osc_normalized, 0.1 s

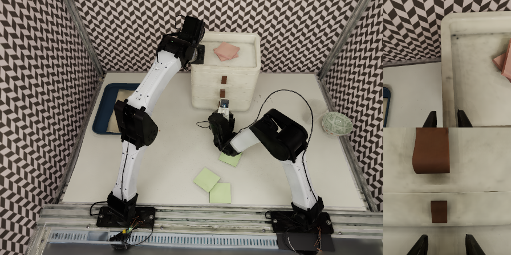R 445 -49 47, 96 -10 -27, -10 -100 0, 41. L 534 82 284, 76 -6 -65, -9 -100 -1, 24. Camera -198 47 859, 57 4 -82, 3 -100 -2

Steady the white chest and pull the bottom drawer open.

[0.000, -0.005, 0.000, -0.005, -0.002, 0.001, 0.14, 0.000, 0.000, 0.000, 0.000, 0.000, 0.000, 0.49]
